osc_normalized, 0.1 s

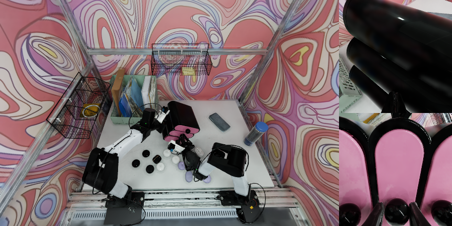R 312 -14 121, 99 17 0, 9 -53 85, 30. L 393 91 180, 63 -53 -56, -68 -73 -8, 0. Camera -127 67 881, 64 -1 -77, -1 -100 0

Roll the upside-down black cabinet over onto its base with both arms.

[0.047, 0.001, 0.002, 0.107, 0.022, -0.019, 1.00, 0.059, -0.025, 0.005, 0.038, 0.023, 0.031, 1.00]
